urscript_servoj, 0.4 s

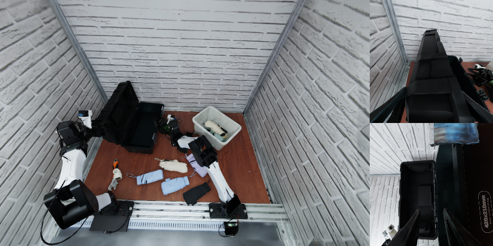R joints 37 144 97 45 -16 89, 516 144 135, 60 80 -4, -1 -4 -100, 44. L joints 32 71 53 -5 37 8, 377 412 281, 94 -13 -31, -11 -99 10, 82. Camera -120 -50 915, 63 -1 -78, 2 -100 3
servoj([0.6533, 2.5049, 1.6941, 0.7821, -0.2878, 1.5458]) # right
rq_move(135) # right
servoj([0.5560, 1.2350, 0.9322, -0.0875, 0.6465, 0.1334]) # left
rq_move(34) # left

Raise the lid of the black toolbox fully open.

servoj([0.6539, 2.4709, 1.6828, 0.6918, -0.2954, 1.5413]) # right
rq_move(132) # right
servoj([0.6291, 1.2645, 0.9262, -0.0965, 0.7521, 0.0417]) # left
rq_move(0) # left
